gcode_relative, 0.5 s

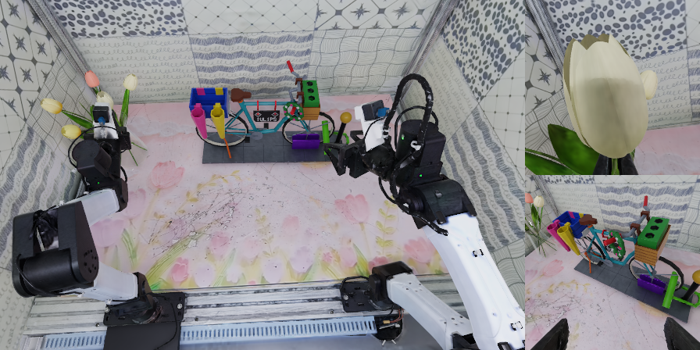R 283 -193 319, 77 51 -38, 48 -86 -16, 75. L 446 382 261, 99 14 9, 16 -95 -27, 3. Camera -117 2 858, 51 -2 -86, -5 -100 -1

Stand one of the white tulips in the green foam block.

T2 G91 G1 X-5.5 Y-3.2 Z37.2 A-2.5 B1.4 C0.0 S1.9
